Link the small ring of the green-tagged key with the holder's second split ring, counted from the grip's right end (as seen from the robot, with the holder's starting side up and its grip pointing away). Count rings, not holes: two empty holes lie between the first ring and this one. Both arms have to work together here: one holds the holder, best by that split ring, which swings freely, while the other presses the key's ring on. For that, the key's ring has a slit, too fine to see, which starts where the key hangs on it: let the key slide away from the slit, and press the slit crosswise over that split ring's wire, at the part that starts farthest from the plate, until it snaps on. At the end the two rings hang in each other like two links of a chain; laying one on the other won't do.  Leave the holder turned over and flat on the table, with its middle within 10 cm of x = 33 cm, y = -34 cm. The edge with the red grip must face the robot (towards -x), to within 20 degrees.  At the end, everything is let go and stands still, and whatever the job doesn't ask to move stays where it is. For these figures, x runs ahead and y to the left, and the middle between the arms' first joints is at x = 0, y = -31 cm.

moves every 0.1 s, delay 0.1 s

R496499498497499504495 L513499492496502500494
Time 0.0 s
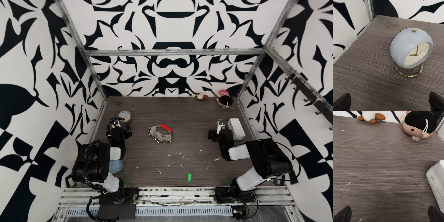C552 R588706377512546588599486494096 L422702375470541586595503532095

R493498496494498508495 L525498484491503499494
R489495495492497512500 L535496477488504499500
R487490496493497515494 L536496472486503499493
R487493495491497516494 L532503469483501500493
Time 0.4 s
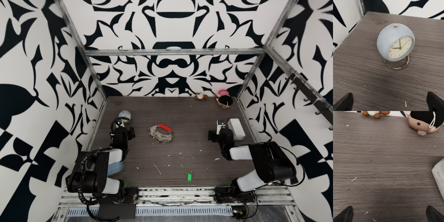C552 R586707375508551586599490497091 L430700372475546585596503526089

R488498492489498517500 L530505469481500500500
R488499491488498517494 L529504469481500500493
R487498491488498517494 L529502468481500501493
R487496492489497517500 L528502467482499501500
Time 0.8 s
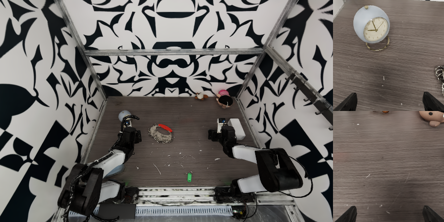C552 R582705373496560580600506500081 L445699363483560578598505518078

R487495492489497517494 L527502466482499502493
R486494491489497517494 L526501466482499502493
R485493491489497517500 L525499467483499502500
R485492492489497517494 L525499467483499502494
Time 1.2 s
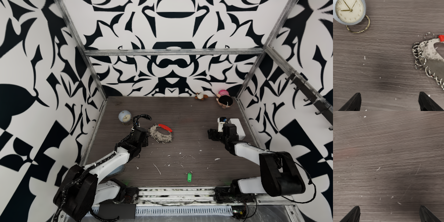C552 R579705371485567573598520501074 L459699355489572569599505510070

R486492492490497517494 L525501467483499503494
R486492491490497516500 L524504466482499504500
R485492490490497517494 L524504466483499504494
R485490491490497517494 L525504466483499504494
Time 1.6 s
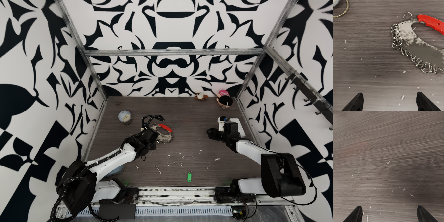C552 R575704369473571565594534501067 L471697347493581558600505505063

R485489492490497517500 L526505466484500503500
R485489492490496517494 L526507466484500503495
R484490491489496517494 L526509466485500503495
R484493490489496517500 L527509467485500503500
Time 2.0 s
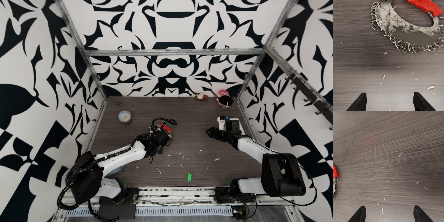C552 R572702367461572558588548499059 L483698339495588547600506500055

R484495489488496517494 L528510468486500502500
R484496488487496517494 L528510468486500502500
R484495489487496517500 L527511468487501503500
R484493490487496518494 L528511468487501503494
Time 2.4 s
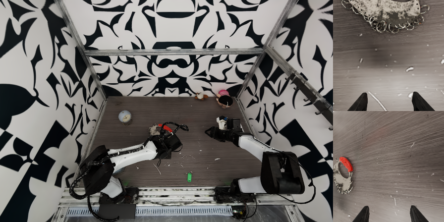C552 R568701365450571549580560496052 L495701331497593537600505496054

R484493489488496518494 L528511468487501503494
R484493489487496518500 L527511468487500503500
R484493488487495518494 L527512468488501503500
R484492489487495518494 L527512468488501504500
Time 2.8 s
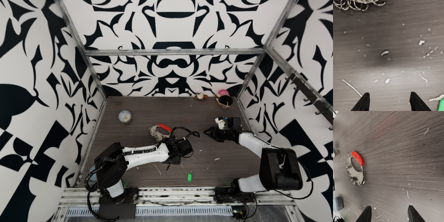C552 R564700363438567541571570492045 L508704323500596527600502492048

R484492489488495518500 L527512468488501504500
R484491488488496518494 L527512469487501504493
R484491488487496518494 L525511469487501505493
R485490488487496519500 L524512468487502505500
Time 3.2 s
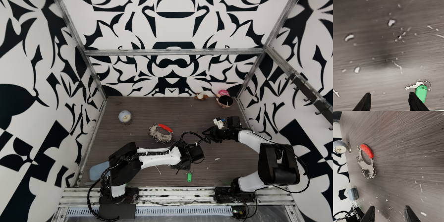C552 R560699361429562533562577488038 L520707316503598519599500488045

R485489489487496519494 L524512468488502505500
R486489488487496519494 L522512468488502506500
R486489489488496517500 L519511470489502506500
R489490491490496515500 L512509475490501506500
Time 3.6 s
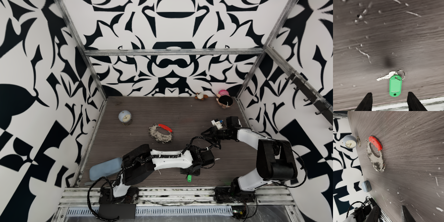C552 R556698359419553524550585480030 L534711308505600508599496485042

R487489489488496517494 L499506483493500507500
R484488488486495521494 L491504489495499507500
R487489489488496518500 L487503493497499507500
R486488489487496518494 L487503494497499507500
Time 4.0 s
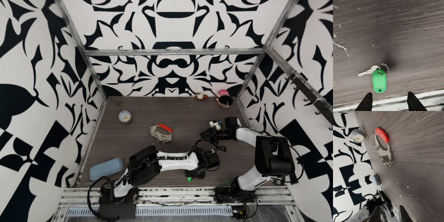C552 R553697357412544517539588473024 L539712304505600503599495484042

R486486489488496518494 L487503494498500507500
R486487490488495518500 L487503494498500507500
R489490492491496514500 L489503495498500506500
R489490492492496513494 L492502496499500505500
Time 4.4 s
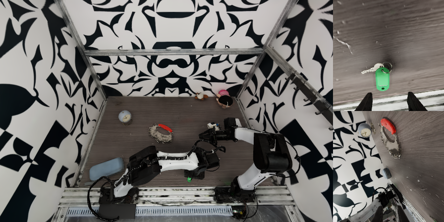C552 R550695355407534512528589465019 L537712303503600502599498484042

R489488492492496514494 L495501498499500503500
R488489491491496515500 L498500499
R488491489489496515500
R491493489491496513500
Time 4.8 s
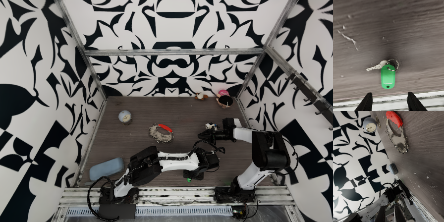C552 R548693355404526509521590462013 L535713302499600500599501484042

R493495490492497510500
R496496491494497507500
R496497491494498506500
R497498491495498505500
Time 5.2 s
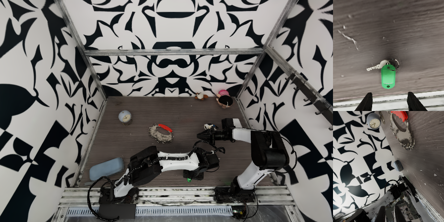C552 R547692354402521507516590459013 L535713302499600500599501484042

R497498491495498505500
R497499493496498504500
R498500495497498503500
R499501496497499501500
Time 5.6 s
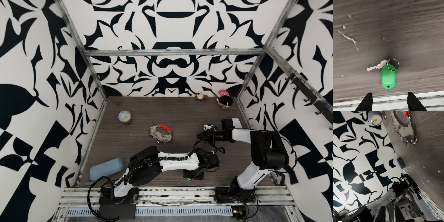C552 R546691353402517505513589457013 L535713302499600500599501484042

R500501498
hold
hold
hold
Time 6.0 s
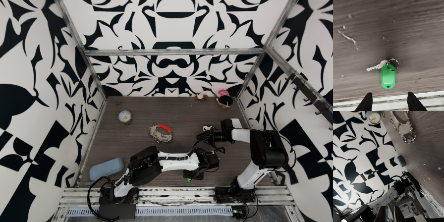C552 R546692352401516504513588454013 L535713302499600500599501484042

hold
hold
hold
hold
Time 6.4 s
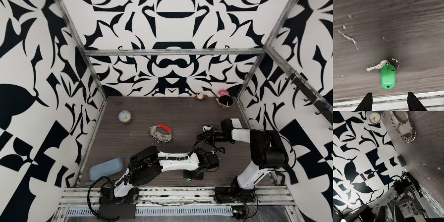C552 R546692352401516504513588455013 L535713302499600500599501484042

hold
L500503500
L500506500
L499509500500501500500
L497512500
L495514499500502501500
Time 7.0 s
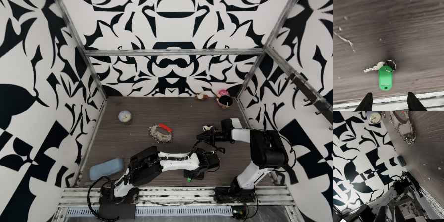C552 R546692352401516504513588455013 L536713302500600501599500484042

L493515499
L493515499
L494512499500502501500
L495511499
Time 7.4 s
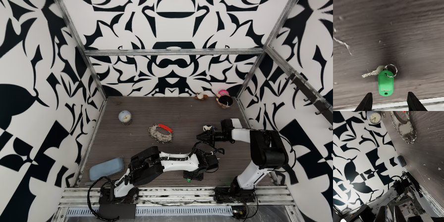C552 R546692352401516504513588455013 L536716302501600501599500484042

L495511499
L495512499
L494513499
L494513499
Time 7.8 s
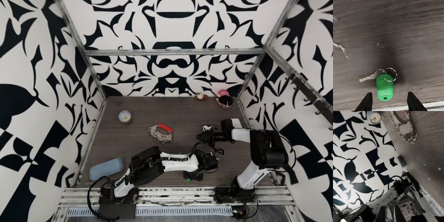C552 R546692352401516504513588455013 L536718302501600501599499483042

L494513499
L494512499
L494512499
L494510499
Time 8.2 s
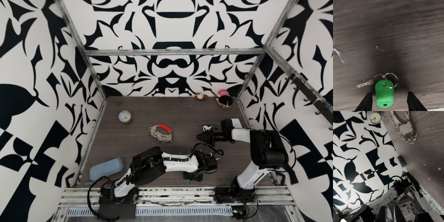C552 R546692352401516504513588455013 L536720302501600501599499483042

L494508499
L493507499
L493506499
L494504499
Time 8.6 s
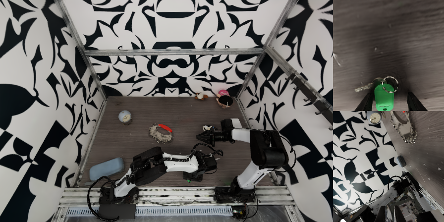C552 R546692352401517504513588455013 L536722302501600501599499483042

L500500500500500500500
hold
L500499500
L500498500
L500497500
L500496500
L500495500
L500495500
L498495500500500501492
L497495500500500501492
L496495500500500502490
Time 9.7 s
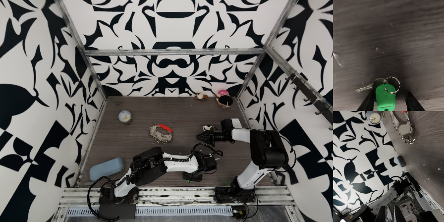C552 R546692352402517504513588455013 L536722302501600501598499482036

L495496500500501502494
L495496500500501502488
L496495500500500501490
L496495500500500501495
